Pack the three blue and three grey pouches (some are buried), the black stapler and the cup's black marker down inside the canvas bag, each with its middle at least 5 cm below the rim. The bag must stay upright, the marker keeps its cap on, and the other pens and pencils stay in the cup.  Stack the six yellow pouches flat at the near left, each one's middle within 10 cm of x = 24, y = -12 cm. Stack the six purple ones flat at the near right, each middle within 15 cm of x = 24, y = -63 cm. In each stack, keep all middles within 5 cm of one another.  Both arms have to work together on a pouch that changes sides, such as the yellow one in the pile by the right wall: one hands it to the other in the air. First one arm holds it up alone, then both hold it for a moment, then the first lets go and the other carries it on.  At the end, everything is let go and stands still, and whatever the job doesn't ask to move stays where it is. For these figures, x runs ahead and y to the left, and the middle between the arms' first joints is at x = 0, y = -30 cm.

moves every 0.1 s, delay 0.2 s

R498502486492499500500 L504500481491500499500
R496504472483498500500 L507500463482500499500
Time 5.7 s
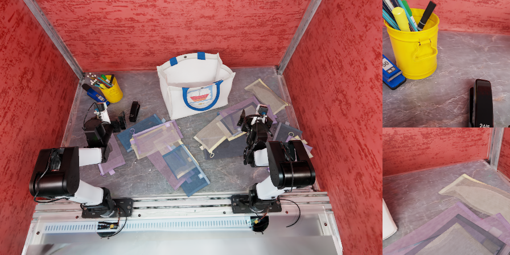C563 R572705375515522596598507483095 L409706376500532595600493503096

R495491466484497500500 L510484452482501499500
R494486465484496499500 L512476451484501499500
R493491466482495499500 L511479451483501498500
R492489468481495498500 L510477452482501498500
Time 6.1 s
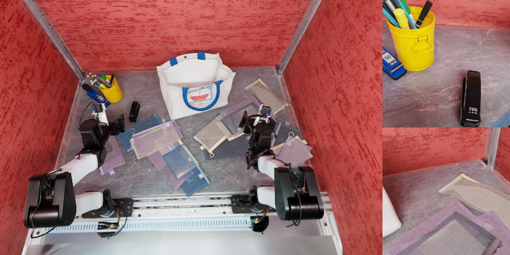C563 R572696367515527595598507483095 L412697366502539592600493501096

R491483468482494498500 L509472451482501498500
R491480466481494498500 L510469449482501498500
R491479462479493499500 L510470446479502497500
R491477459478493499500 L509471443477502497500
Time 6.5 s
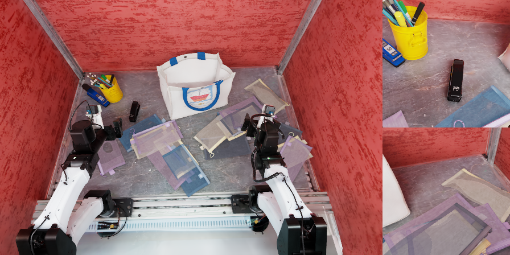C563 R570686358511536593599505487095 L416684353505548588600491499096

R490477455475492499500 L508470440474502498500
R491477451474492499500 L510470437472503498500
R491475447472492499500 L509469434470503498500
R491476444470492499500 L508471434467503498500
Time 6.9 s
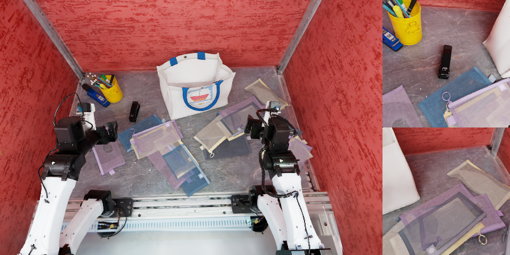C563 R568674350506547588600503492095 L419670341508559580599489498096

R492478443467493500500 L508470438468503499500
R493479441466494500500 L508466442471503499500
R494471450472494500500 L505476461483502499500
R494461459478495500500 L501488479492500499500
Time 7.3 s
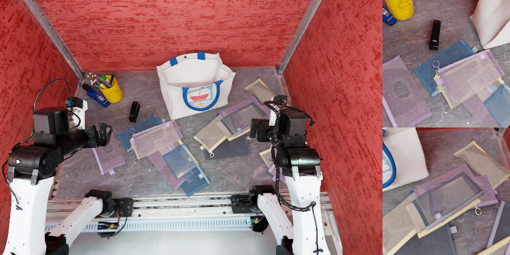C563 R565659337500565576600501498095 L423653327513575565599486496096

R496475471485496500500 L499504487495499500500
R497493479489497500500 L499502491
R499510482490498500500 L499500493
R499507487494498500500 L499500494
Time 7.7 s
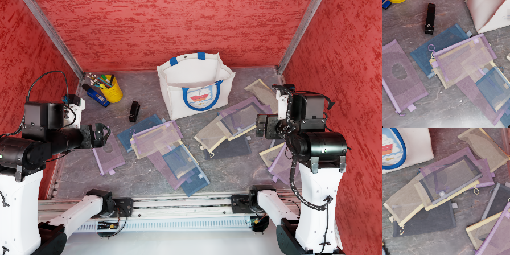C563 R564645329498576565600501502095 L424648322515580558599485495096

R499503492497499500500 L499499495
R499501495 L499500495
R500500497 L499499495
R500499498 L499499496
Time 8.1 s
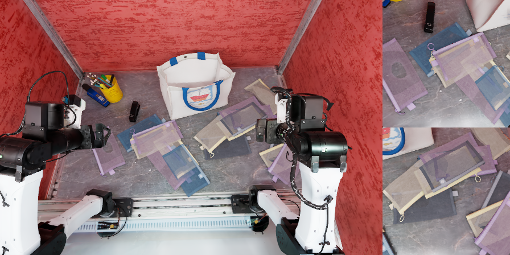C563 R564648326497580560600501502095 L424649322515581557599485496096

R500498499 L499498498
R500498500
R500497500
R500497500
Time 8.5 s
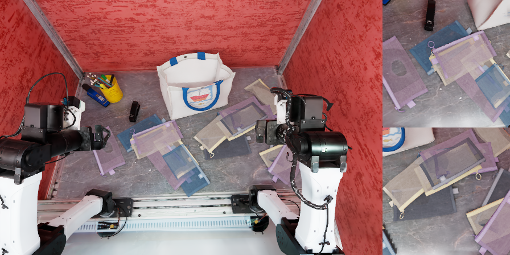C563 R564648325497581559600501503095 L424649321515581557599485496096

R500498500 L500498501
hold
hold
hold
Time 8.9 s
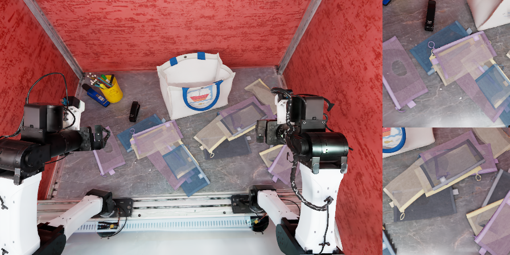C563 R564648325497580560600501503095 L424648321515581557599485496096

hold
R489513496499486494460 L522514510501510500500
R477525491498473488460 L543529520502520500500
R468538486497462484460 L560547523499528501500
R468540486497461483460 L563553525499529502500
R470538487499462483460 L565552525499529503500
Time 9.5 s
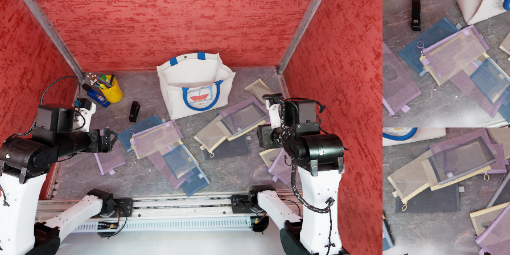C563 R558653323490582556598497521051 L432654321522582553597485482096

R470539490499462484479 L567551524500530503500
R469539490499462484495 L569551521501531503500
R468539490500462485500 L570554519501532502500
R465539489500461485500 L569553516501533502500
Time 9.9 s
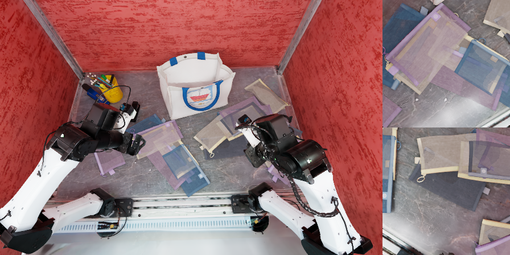C563 R545667315478587544574485566002 L453675328531587537587490452096

R465540488500462485500 L569554515501534501500
R463540487501461485500 L567557512500533502500
R462541486501461484500 L563560508499532502500
R461542484501460484500 L541542503498522501500
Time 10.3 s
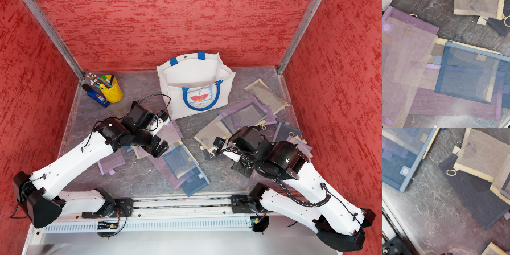C563 R534680308475592530535480591002 L473693333535590524568492427096

R461542482501460485500 L520523499498512500500
R461542480501460485500 L507504498499506498500
R462542478501459485500 L504500498500504498500
R465542476500461484500 L503500497499503498500
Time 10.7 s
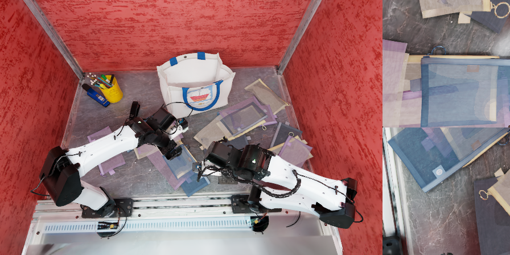C563 R523692302480596519495480598002 L482704334535592516557493418096

R470542475499463483500 L503500497499503498500
R483530483500475488500 L503501497499503498500
R493517492500486493500 L503500497499503498500
R501505499501494498500 L502501497499503498500
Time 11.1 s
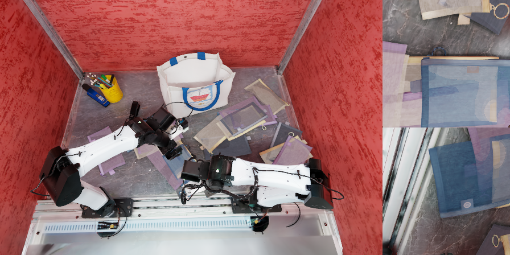C563 R510706293493599511451487586002 L482704334535592516556493418096

R505503500500497498500 L501501497
R506503500500498497500 L500502498
R507504499500498497500 L499502498
R506504499500499497500 L498502499
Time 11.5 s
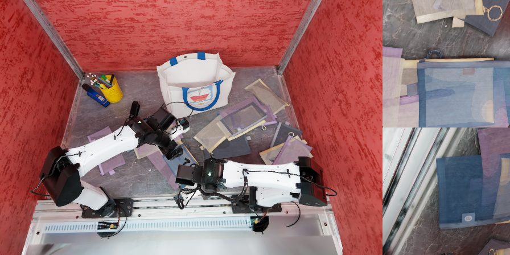C563 R509706293491599511448486584002 L483704333538591515554491416096

R506503499 L497502499
R505502500 L498502499
R503501500
R503501500
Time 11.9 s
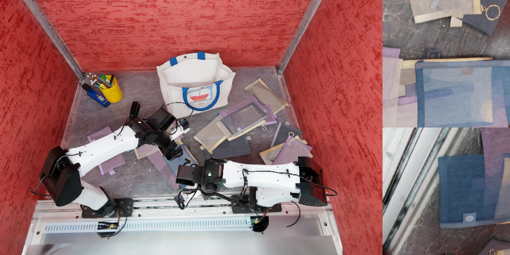C563 R509707293492599511447486583002 L483704333538592514554491416096

R502501500
hold
hold
hold
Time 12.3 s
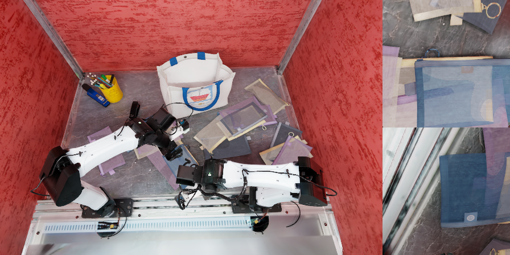C563 R510707292493599511447487583002 L483705333538592514554491416096

hold
R492521499501500504500 L500517502503499497500
R484542499501500508500 L501536503506499495500
R488556497501500507500 L497552499504499496500
R487556497501500506500 L497554499503499497500
R488542498501501504500 L500541502502499498500
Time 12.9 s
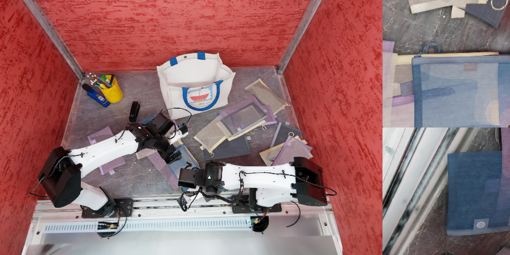C563 R512716292495599511446488583002 L481713331538591514554491416096

R491531499500501502500 L502535502500499501500
R490515501500502504500 L504521504
R491507501500502504500 L503512504
R491502501500502504500 L501507503
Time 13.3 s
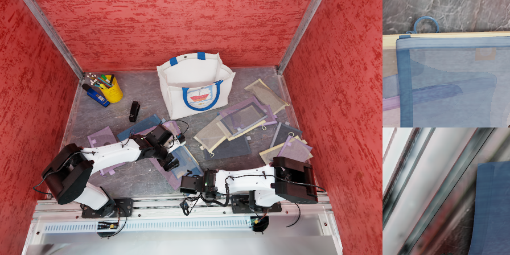C563 R513730291496599511444489582002 L479726329538592514553491416096

R493501501 L500507502
R495501500 L498508501
R496501500 L498508501
R497501500 L498507500
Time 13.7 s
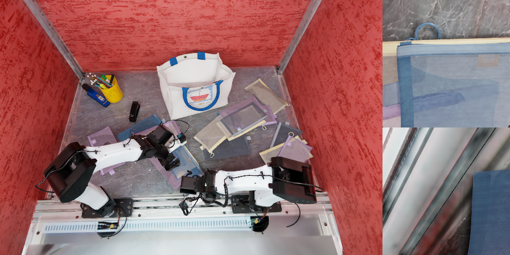C563 R512731291494599511445488582002 L480726330539591515553491416096

L498505500
L499502501
L499501500
hold
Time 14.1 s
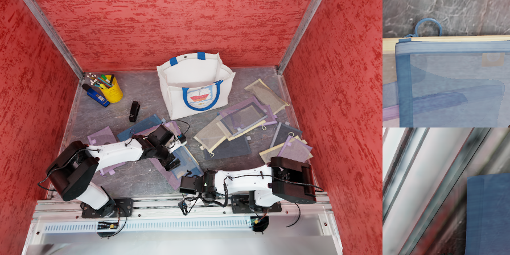C563 R511731291493599511446487583002 L479728330537592515554491416096

hold
R500501500 L500502500
R500503500 L500503500
R500504500 L500505500
R501505500 L500505499
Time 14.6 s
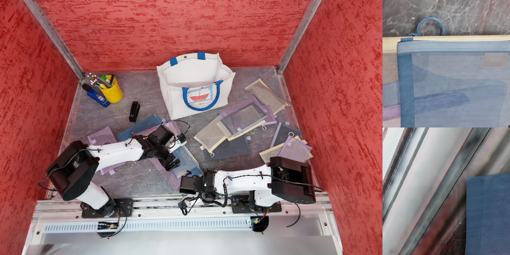C563 R511731291494599511446487583002 L479728330537592515555491417096

R500505500 L500505500
R500505500 L500504500
R499505500 L501505500
R500505500 L501505500
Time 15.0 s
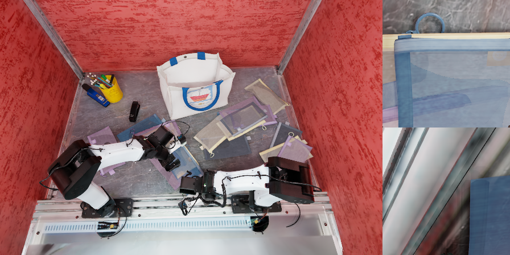C563 R511733291494599511446487583002 L479730330537592515555491417096

R500505500 L501505500
R500500500 L500500500
L500500500
hold
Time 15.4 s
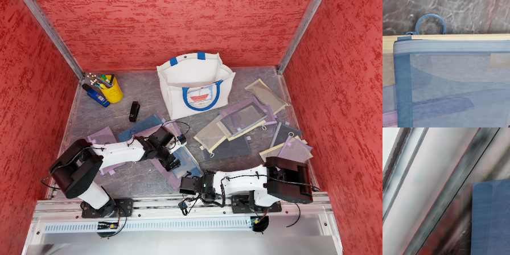C563 R511734291494599511446487583002 L479731330537592515555492417096

hold
R500501500 L499501499
R499501500 L499503498
L499504498
L499506498
R499501500 L499506498
R499500500 L498506497
L500506490
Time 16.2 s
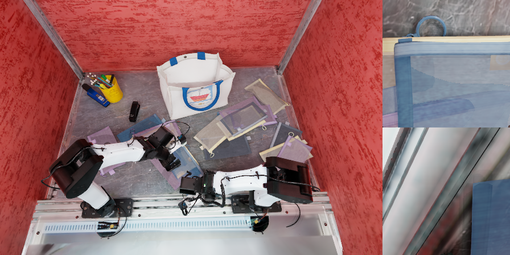C563 R511734291494599511446487583002 L480731330538591516555492417096

R499500500 L502506485
R500499500 L502505484
L502504480496501501500
L500504479494500501500
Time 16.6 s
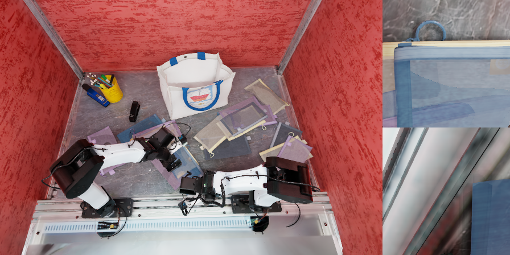C563 R511734291494599511446487583002 L481731330538591518555494417096

R499498499 L499504478494500500500
L498504478494500500500
L498503478493501500500
L499503478493501501500
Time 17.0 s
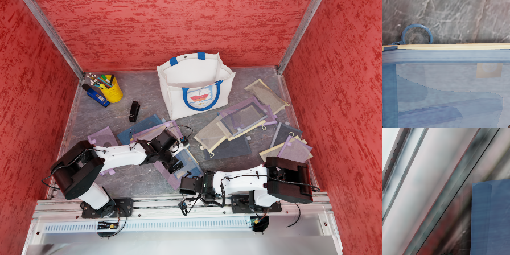C563 R511734291494599511446487583002 L483731328539590519555494417096

L499503478492501501500
L498503479493501501500
R499500500 L496503482493501501500
R499501500501499500505 L495503483493501501500
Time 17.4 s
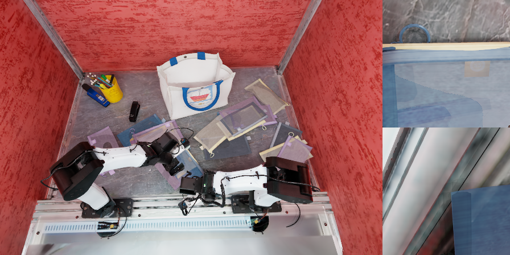C563 R511734291494599511446488583002 L484731326539590518555493417096

R499503500501499500505 L495503483493501501500
R500500500500500500500 L500500500500500500500
hold
hold
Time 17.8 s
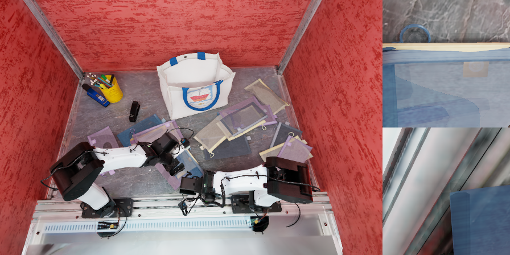C563 R511734291494599511446488583002 L484731326539590518556493417096

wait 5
R500501500 L504497497499501499500
R499503500 L508494494499502497500
R499503500 L511484492499503488494
R500503500 L514476491499505479494
R500503500 L512466490494502469483
R500503501 L515456491489499462486
R499503501 L519450488482499461480
R499503501 L521447484478502463487
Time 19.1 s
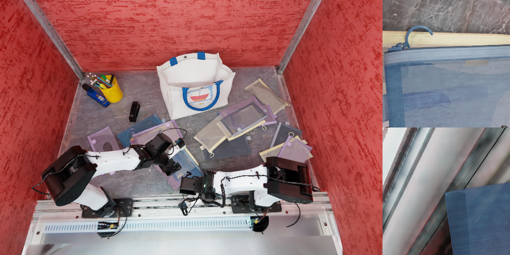C563 R512734290494599510446489583002 L481729325548586519558486420081

R499503502 L520447480475509466480
R498503502 L516451474472517468486
R498503503 L514457472470517475479
R497503503 L513463475469513482486
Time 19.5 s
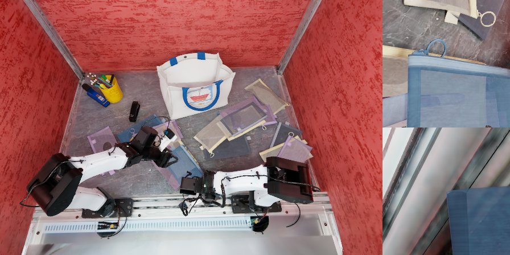C563 R512734290495599509446490584002 L481719327569571512556458429057

R498503503 L510466482476510495477
R498503503 L508467484482508504484
R498503503 L510466489488507507467
R498503503 L511470492491506507475
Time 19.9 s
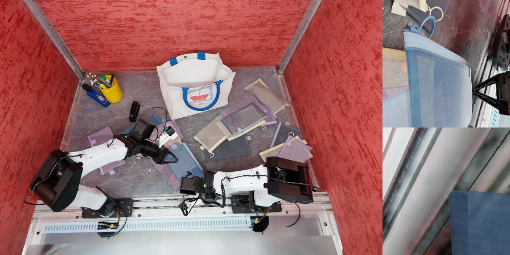C563 R512734290495599509446490584002 L484708321577561484542432440025

R498503503 L510478493495505504491
R498503503 L506488497501502504500
R498503503 L504490497503502501500
R498503504 L505489500504501499500
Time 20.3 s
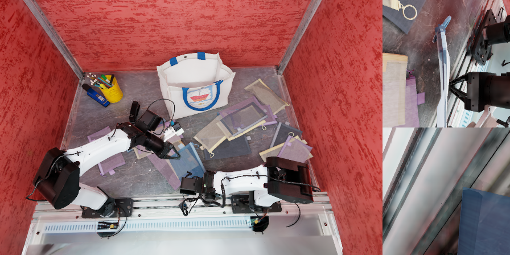C563 R512734290495599509446490584002 L488700318574562475541429443002

R498503503 L504490500503501499499
R498503503 L504490501503501499499
R498503503 L503490501503501499499
R498503503 L503490501503501499499
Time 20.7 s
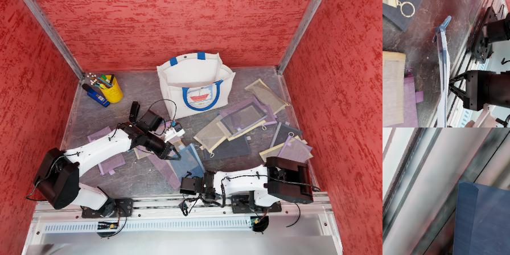C563 R512734290495599509446490584002 L489700317573563475541429443002

R498503503 L503491501503501499499
R498503503 L503491501503501499499
R498503503 L502491501
R498503503 L502492501
R498503503 L501493502
R498503503 L502494502502500498499
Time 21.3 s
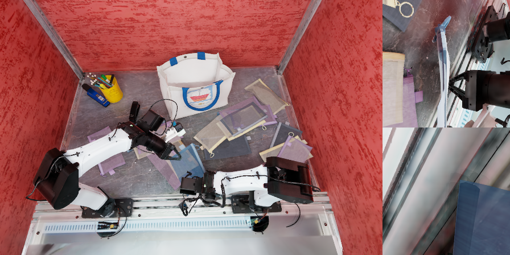C563 R512734290495599509446490584002 L489699317573564475542430442002

R498503504 L502496502
R498503503 L502497502
R498503503 L502498502
R498503503 L501498502
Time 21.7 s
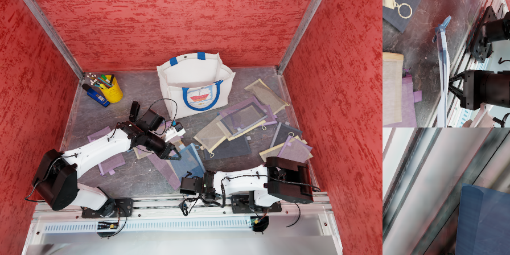C563 R512734290495599509446490584002 L489698317573564476541431441002

R498503503 L501498502
R498503503 L501499502
R498503503 L501499502
R498503503
R498503503
R498503503
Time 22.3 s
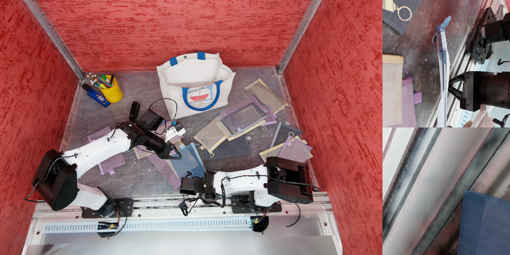C563 R512734290495599509446490584002 L490698317573564476541431440002

R498503503
R505497499502501498500 L495495500498501501499
R513491495502502496500 L491489500496501502499
R519478490501502495500 L490476501496501503499
R522467487501502495500 L490467501497500503499
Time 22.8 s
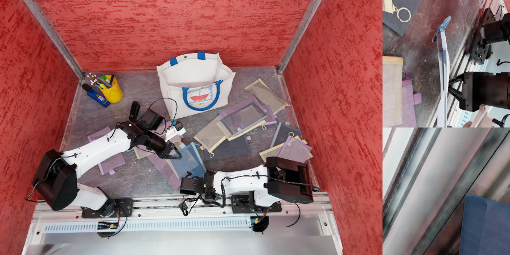C563 R512734290495599509446489584002 L490696318574563476540431440001

R521456484501501495500 L486463507502498503499
R517451483500499496500 L481463513508496504499
R529454503498506500540 L474457520513492504499
R544461524497514503540 L470452526517490505499
